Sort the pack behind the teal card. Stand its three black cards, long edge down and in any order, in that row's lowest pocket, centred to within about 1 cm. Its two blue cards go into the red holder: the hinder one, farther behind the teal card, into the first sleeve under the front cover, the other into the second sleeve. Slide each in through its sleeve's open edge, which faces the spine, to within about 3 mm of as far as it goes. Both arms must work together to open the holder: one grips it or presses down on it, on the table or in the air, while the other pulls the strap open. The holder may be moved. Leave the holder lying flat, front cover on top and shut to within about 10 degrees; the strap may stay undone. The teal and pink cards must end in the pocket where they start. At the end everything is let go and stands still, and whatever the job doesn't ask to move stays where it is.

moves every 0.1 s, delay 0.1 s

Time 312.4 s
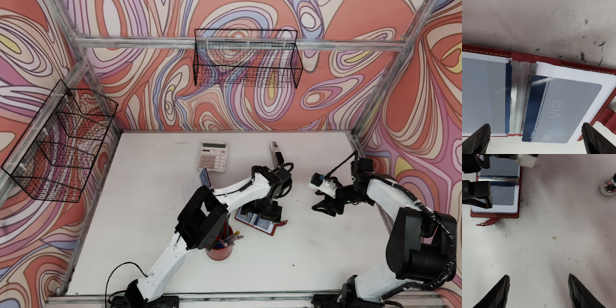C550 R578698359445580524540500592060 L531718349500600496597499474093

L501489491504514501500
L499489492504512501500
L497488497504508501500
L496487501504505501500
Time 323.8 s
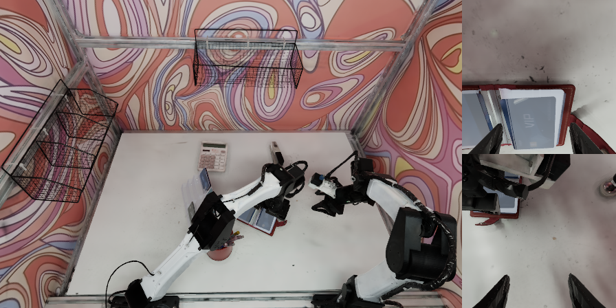C550 R578698359445580525540500592060 L539716353499600502590502456068

L496507501
L496508501
L497508502
L497507502
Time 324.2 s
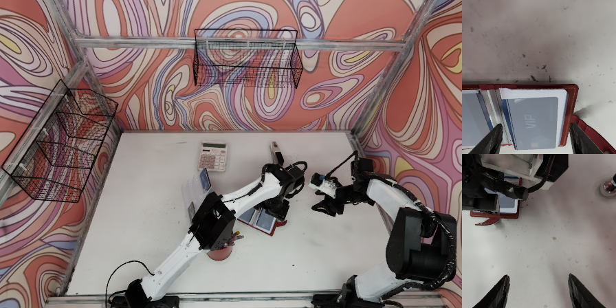C550 R578698359445580525540500592060 L539716353498600501590502456068

L497508502
L497508502
L497508502
L497508502
L497508502
L497507502
L498506501
L499504499
L500502499
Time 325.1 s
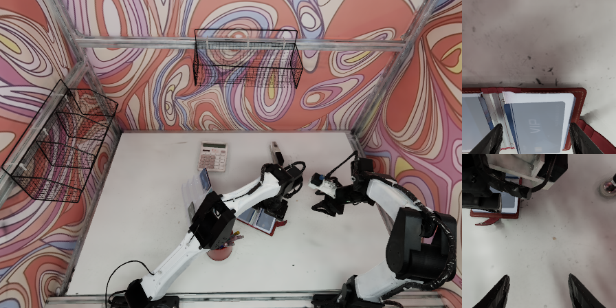C550 R578698359445580525540500592060 L538718353497600500590503456068

hold
hold
hold
hold
L501499499500500500485
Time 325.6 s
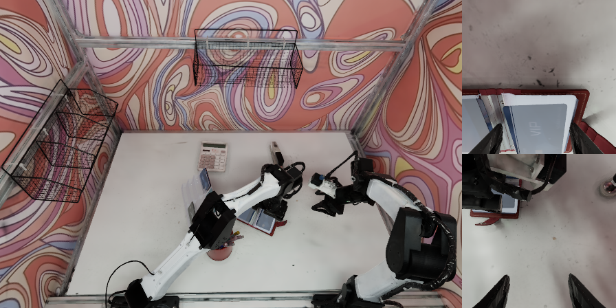C550 R578698359445580525540500592060 L538718353496600500590503456068

L501499499500500499485
L501499499500500499492
hold
hold
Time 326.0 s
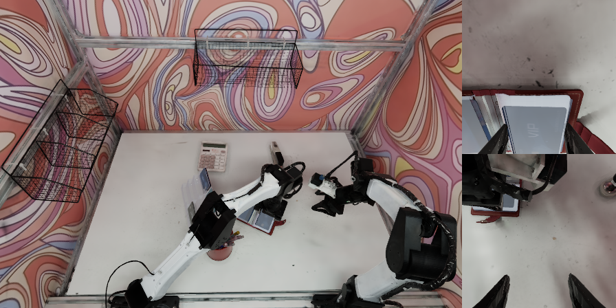C550 R578698359445580525540500592060 L538718353497600500590503456056

hold
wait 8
L498489500498500498538
L495479501497500496538
L489476505495500489521
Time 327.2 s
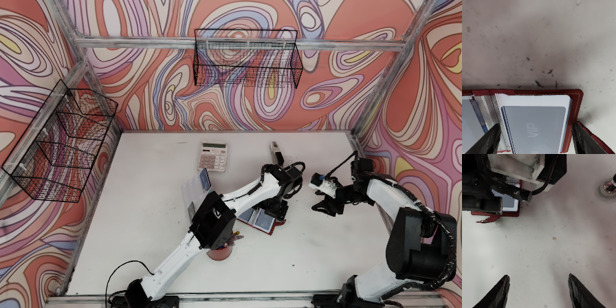C550 R578698359445580525540500592060 L538718353497600500590503456073

L483474509493500482500
L481471513492500476500
L483471518492500473500
L489472519493501470500
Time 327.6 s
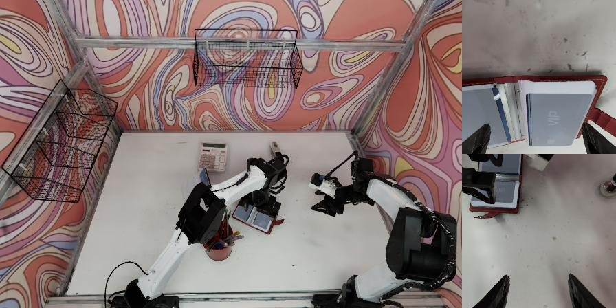C550 R578698359445580525540500592060 L529716355508599488590488459093

L493473515493503469500
L494475512493503471500
L495477511494503474500
L496479508496503478500
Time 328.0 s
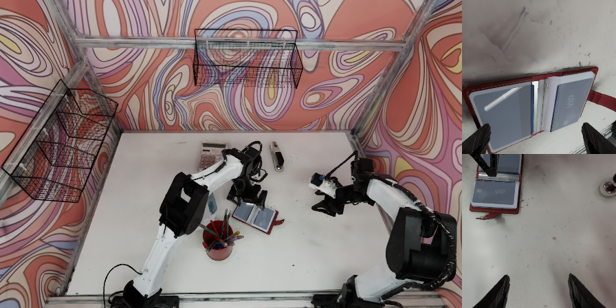C550 R578698359445580525540500592060 L522713360532592478585462464093

L501480504498503483500
L503478502499503485500
L503477502500503486500
L501478503499502486500
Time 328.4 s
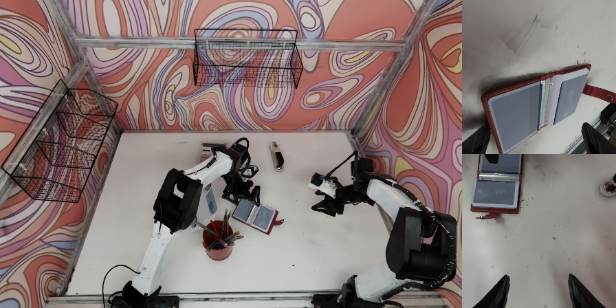C550 R578698359445580525540500592060 L520713362543586473580450466093

L498478504499501487500
L498478504499501487500
L498479502498501487500
L500481500499502489500
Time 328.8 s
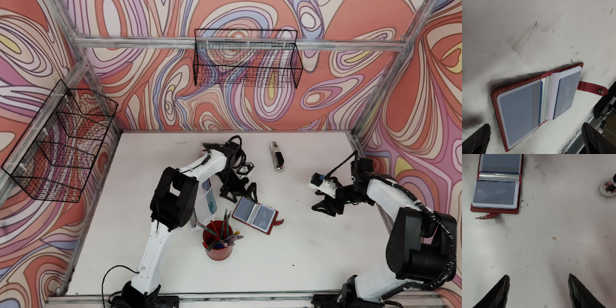C550 R578698359445580525540500592060 L518711364550582471575442467093

L503483499500502492500
L504484497500502494500
L504485496500501495500
L504486497500501496500
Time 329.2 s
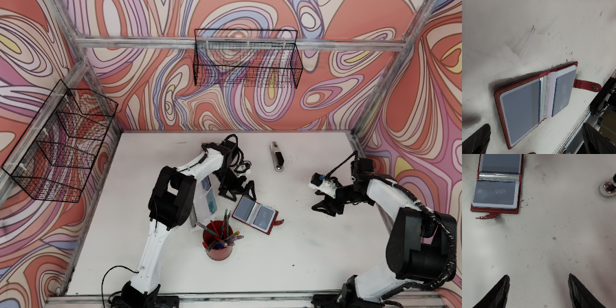C550 R578698359445580525540500592060 L518710365554579471572439467093

L504486497500501496500
L503487498500500496500
L503488499501500497500
L502489500
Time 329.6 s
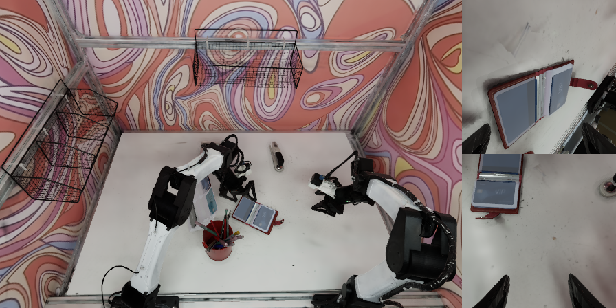C550 R578698359445580525540500592060 L518709364555578469570437467093

L501492500
L500497500
hold
L499503499
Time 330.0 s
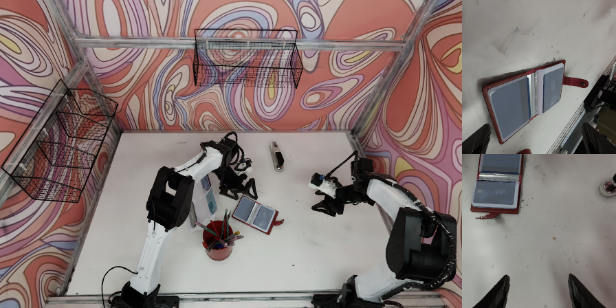C550 R578698359445580525540500592060 L519706364557577471569436466093

L499503500
L500503500
L500502500
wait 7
L499504501
L498507501
L497508501
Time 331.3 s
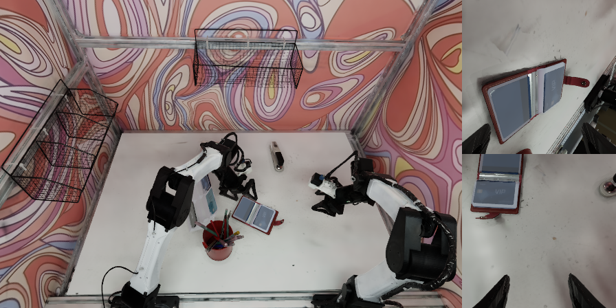C550 R578698359445580525540500592060 L518706364557577470569436467093

L496510501500501501500
L496511503
L496511504
L496513504
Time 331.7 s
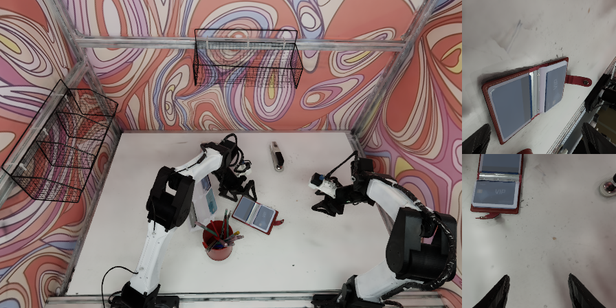C550 R578698359445580525540500592060 L518707363557577469569436467093

L496514503
L496515503
L496516503
L496516504
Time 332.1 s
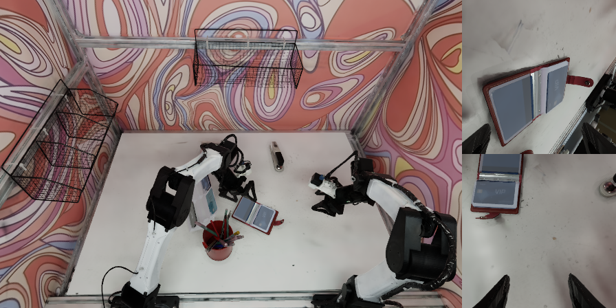C550 R578698359445580525540500592060 L518708363557577470569436466093

L496516503
L496517503
L496518503
L496518503
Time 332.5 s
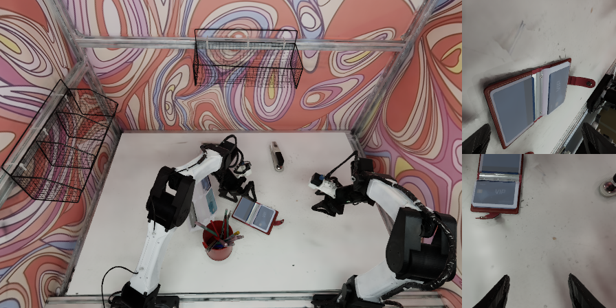C550 R578698359445580525540500592060 L518709363557577470569436466093

L496518503
L496517502
L496516503
L496515503
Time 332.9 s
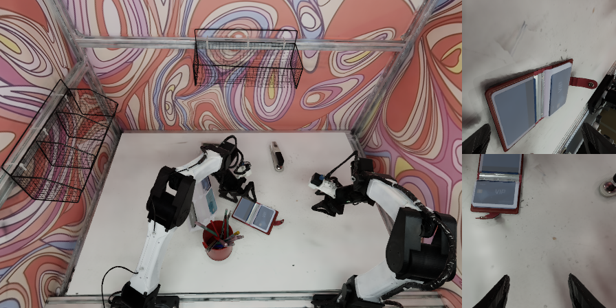C550 R578698359445580525540500592060 L518710363557577470569436466093

L496515503
L496514503
L496512502
L497507502
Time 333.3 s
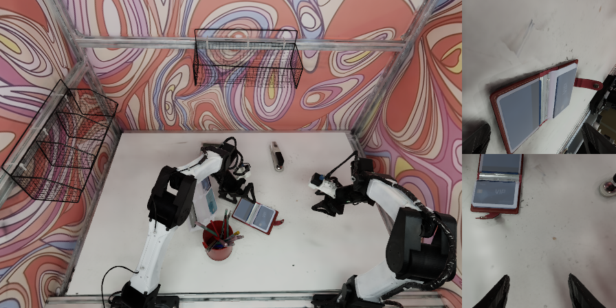C550 R578698359445580525540500592060 L518712364557577469569436467093

L499505501
L500500500500500500500
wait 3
L503500498
L507500497
L510500495
L513500494501501500500
L514497494
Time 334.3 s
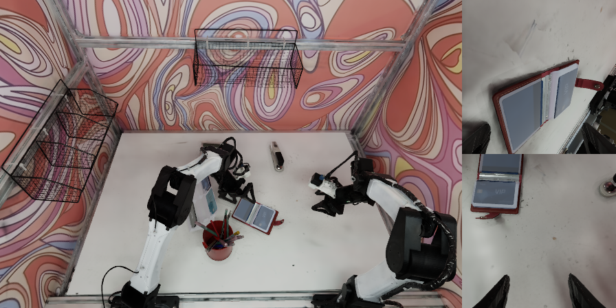C550 R578698359445580525540500592060 L517712364557576469569436467093

L516493493
L517490491
L517486490
L516481491
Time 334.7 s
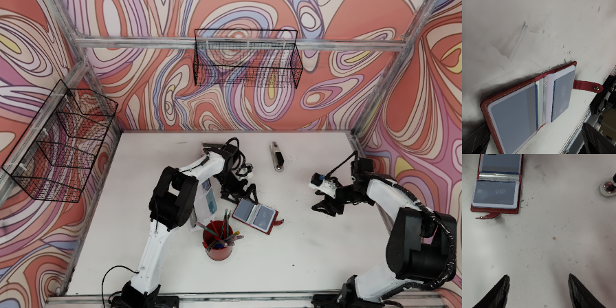C550 R578698359445580525540500592060 L520712363556577470569436465093

L516477491
L519472490502499498500
L521467489505499496500
L524462488507499495500
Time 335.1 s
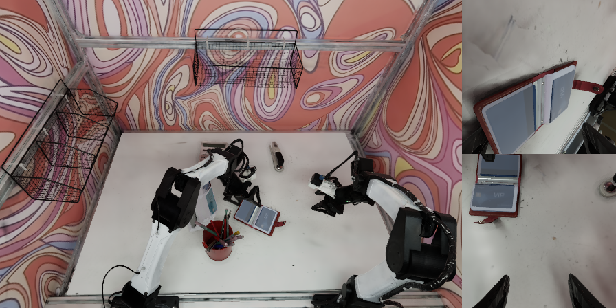C550 R578698359445580525540500592060 L522712361555578469570437466093

L526458486508499494500
L532457486508499494500
L536460485506499494500
L539468483504499495500
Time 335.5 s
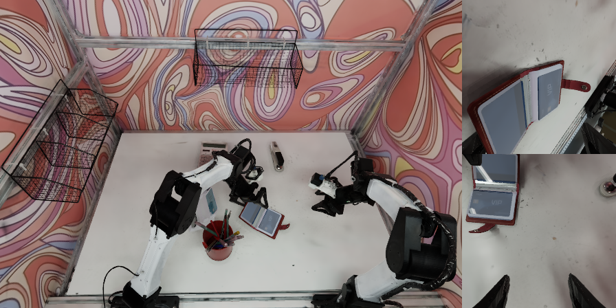C550 R578698359445580525540500592060 L529707356556578472568438462093

L539474482503499496500
L540478483503498496500
L539480486503498496500
L531481492503497496500
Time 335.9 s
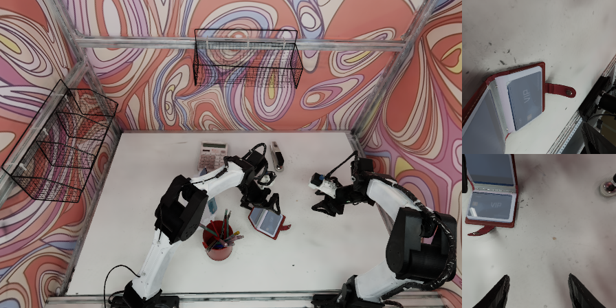C550 R578698359445580525540500592060 L539706350555579472568438461093

L527484494502497496500
L525488496502497496500
L524490496502498496500
L524491494502499496500
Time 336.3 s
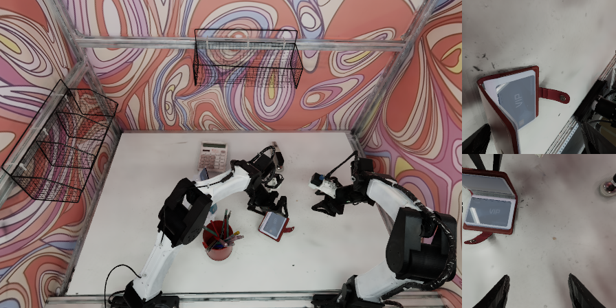C550 R578698359445580525540500592060 L544706348556579474569438461093

L519492496501499496500
L517492497501499496500
L515493498501499497500
L515495497501500497500
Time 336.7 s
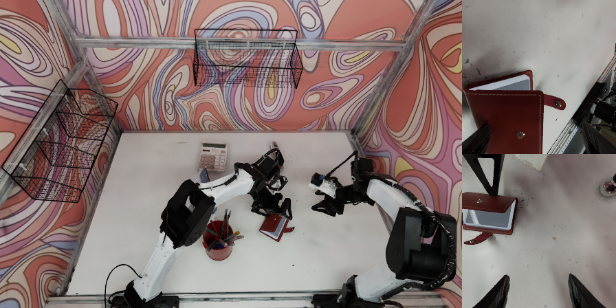C550 R578698359445580525540500592060 L548707347557578475568438461093

L516497495501500497500
L516497495501500497500
L514495496
L511493497
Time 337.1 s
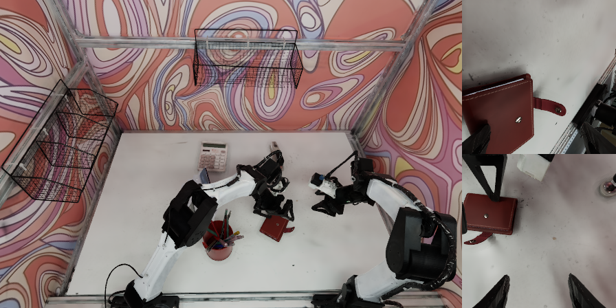C550 R578698359445580525540500592060 L549708346557578475568438461093

L510493497
L510493497
L510493497
L510493497
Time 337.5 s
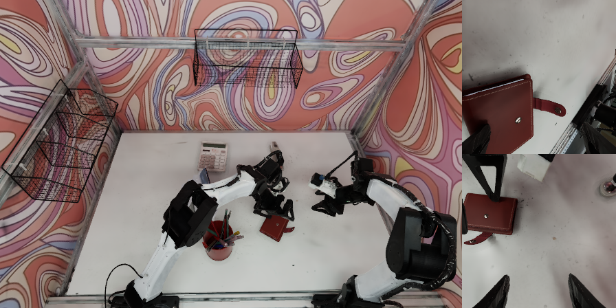C550 R578698359445580525540500592060 L549708346557578475568438462093

L510493497
L509493497501501497500
L506494498
L500495501
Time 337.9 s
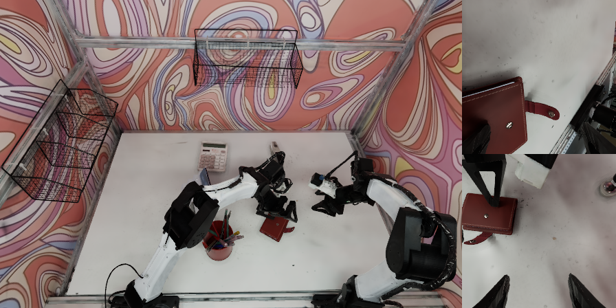C550 R578698359445580525540500592060 L552708344558577475567437460093

L498496503
L498496503
L498496503
L498497502
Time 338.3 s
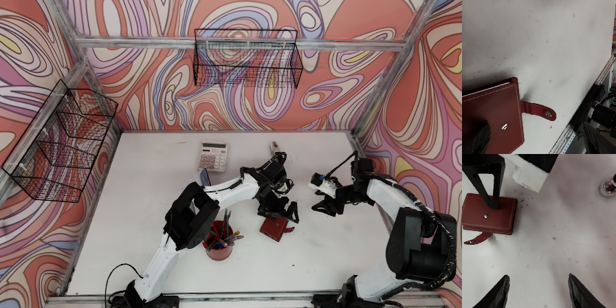C550 R578698359445580525540500592060 L553707344559577475566437460093

L497498501
L497499500
L498499499
L499499499
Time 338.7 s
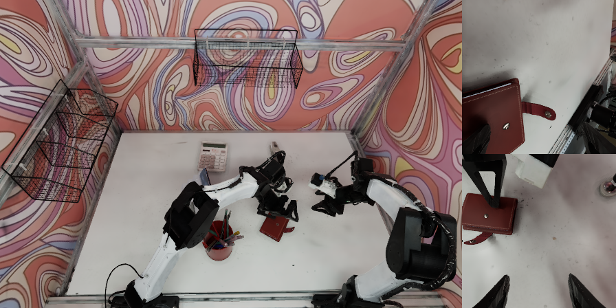C550 R578698359445580525540500592060 L553707345559577475566436461093

hold
hold
hold
hold
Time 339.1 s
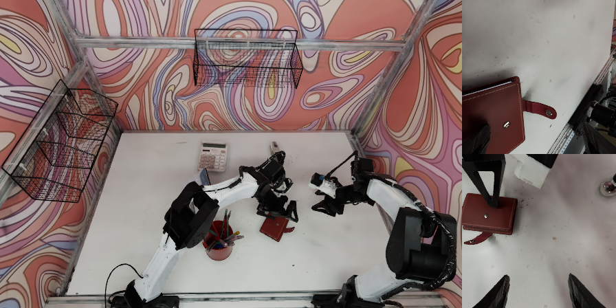C550 R578698359445580525540500592060 L552707345559577475566436461093

hold
L500501500
L500504500
L500506500
L500508500
L500510500
L500512500
L499514499
L498517498
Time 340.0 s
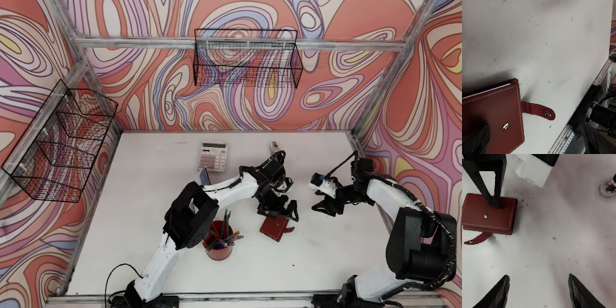C550 R578698359445580525540500592060 L553707345560576476566436460093

L498517497
L498515497
L498514498
L498514498
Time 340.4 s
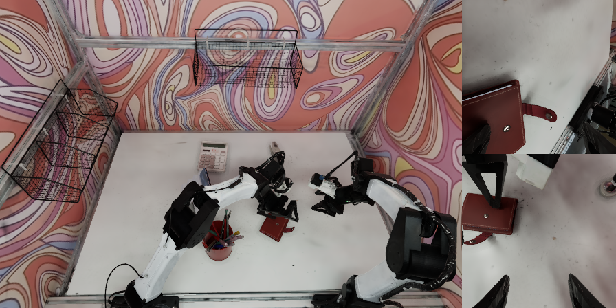C550 R578698359445580525540500592060 L553707345560576476566436460093

L498514497
L498514497
L498513497
L498511498
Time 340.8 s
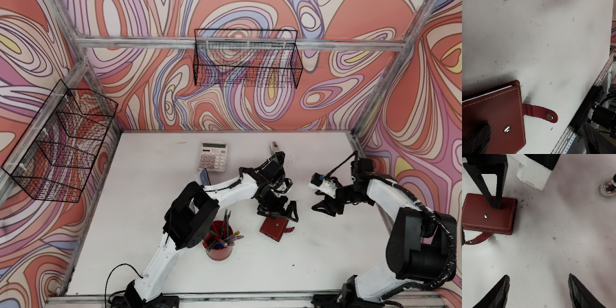C550 R578698359445580525540500592060 L553708345560576476565435460093

L500500500500500500500
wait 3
L499488500
L498476500
L488464503505500499500
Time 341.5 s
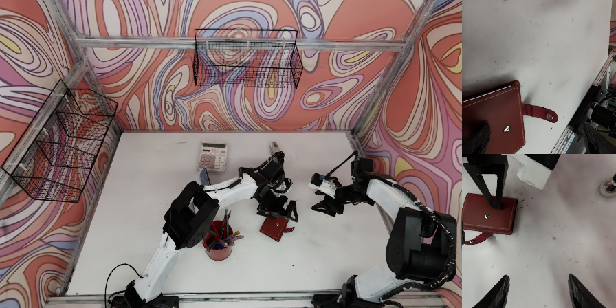C550 R578698359445580525540500592060 L553708345561575475565435461093

L479454507509500497500
L471444511513500495500
L467437515516500494500
L477449511514500495500
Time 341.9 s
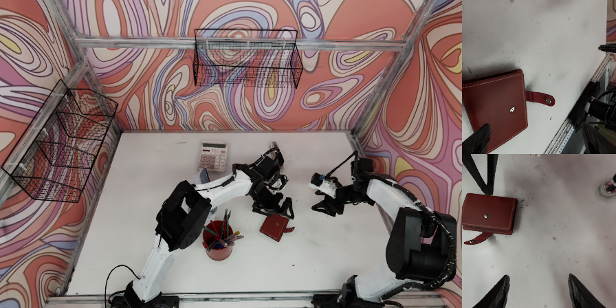C550 R578698359445580525540500592060 L547701346561576478565436459093

L487467505510501497500
L495483500506502499500
L497490499504502500500
L497489499504501500500
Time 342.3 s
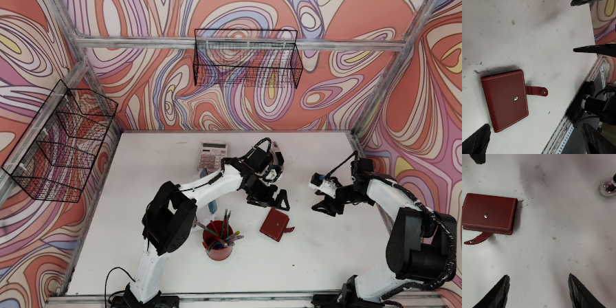C550 R578698359445580525540500592060 L543693349564575484563437455093

L497489499503501500500
L498488499
L499488499
L500488500502500498500
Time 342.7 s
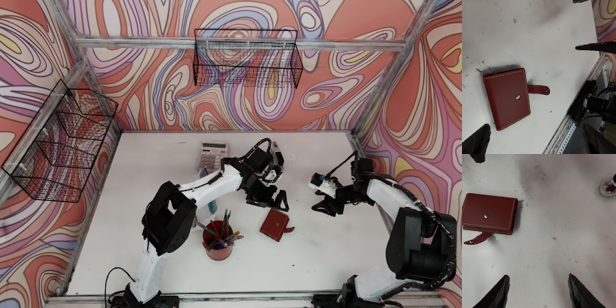C550 R578698359445580525540500592060 L543693349563576485563438453093

L501491501
L501496501
hold
L501502500
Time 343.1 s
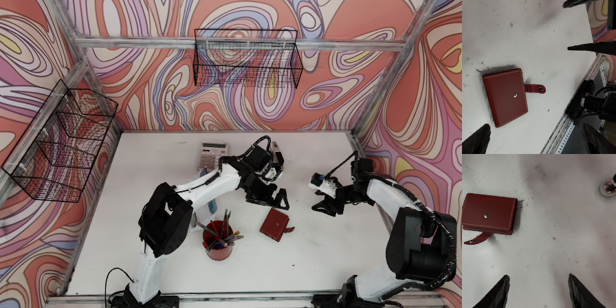C550 R578698359445580525540500592060 L542690349564575486562438452093

L501502500
L501501500
hold
hold
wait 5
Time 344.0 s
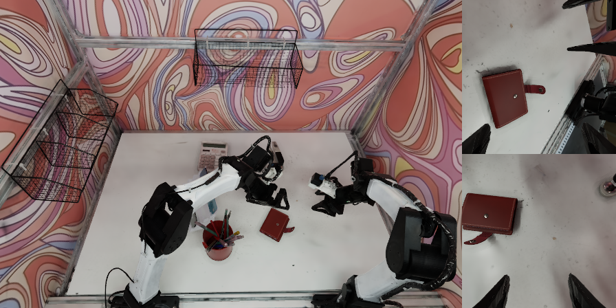C550 R578698359445580525540500592060 L543690349564575486562438452093

hold
hold
hold
hold
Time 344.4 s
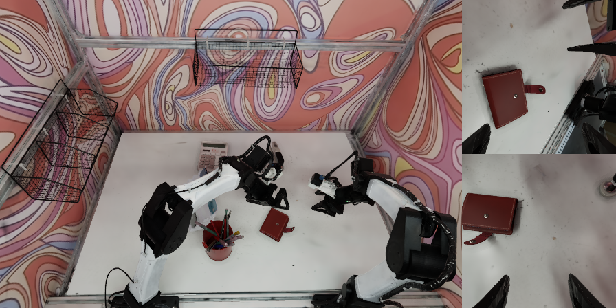C550 R578698359445580525540500592060 L543690349564575486562438452093

hold
hold
hold
hold
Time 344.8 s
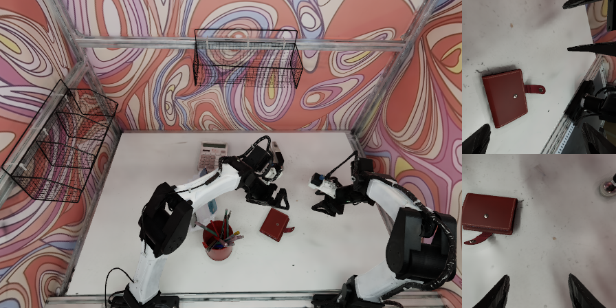C550 R578698359445580525540500592060 L543690349564575486562438452093

hold
hold
hold
hold
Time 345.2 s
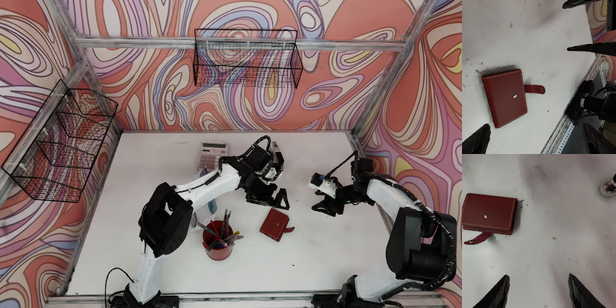C550 R578698359445580525540500592060 L543690349565575486562438452093

done
